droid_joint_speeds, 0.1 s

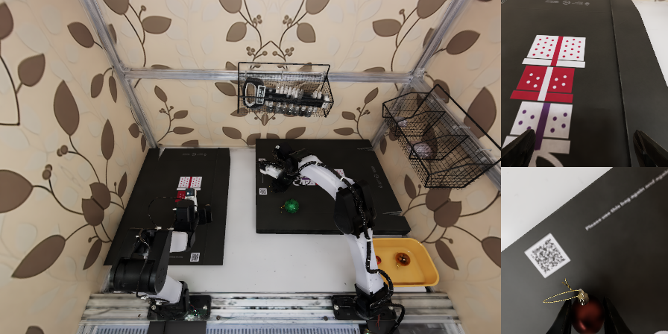R joints 28 132 115 -58 -7 -25, 438 -46 71, 16 24 -96, 81 -58 -1, 27. L joints -3 88 20 31 -4 -4, 355 295 45, 82 2 -58, 4 -100 2, 93. Camera -123 79 885, 64 -1 -77, -1 -100 1

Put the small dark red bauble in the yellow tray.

[-0.01, -0.12, 0.10, -0.35, 0.04, 0.20, 0.77, 0.00, 0.00, 0.00, 0.00, 0.00, 0.00, 0.00]
